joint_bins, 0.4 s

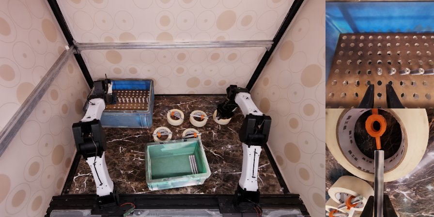R joints -4 136 124 -74 -14 55, 480 -303 70, 8 23 -97, -85 -49 -19, 11. L joints 10 120 103 -27 8 8, 570 384 159, 72 -1 -70, -2 -100 0, 20. Camera -126 66 886, 64 0 -77, -1 -100 0

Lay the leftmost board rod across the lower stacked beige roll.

133 114 122 125 129 91 0 128 128 128 128 128 128 53
